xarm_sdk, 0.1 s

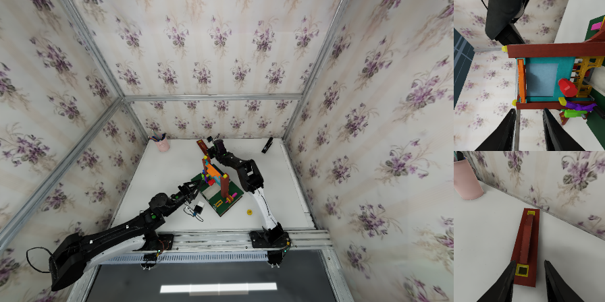R 579 42 72, 71 53 -47, 60 -80 0, 36. L 211 58 234, 66 -75 1, 3 1 -100, 35. Camera -128 -71 883, 65 -1 -76, -2 -100 0
right.set_servo_cartesian([579.2, 41.6, 71.7, 179.7, -61.8, 37.1])
right.set_gripper_position(366)
left.set_servo_cartesian([210.5, 58.4, 234.1, -89.3, 2.0, -138.9])
left.set_gripper_position(360)

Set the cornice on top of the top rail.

right.set_servo_cartesian([578.2, 49.9, 66.5, 179.3, -62.4, 38.9])
left.set_servo_cartesian([210.5, 58.4, 234.1, -89.2, 2.0, -139.0])
left.set_gripper_position(367)
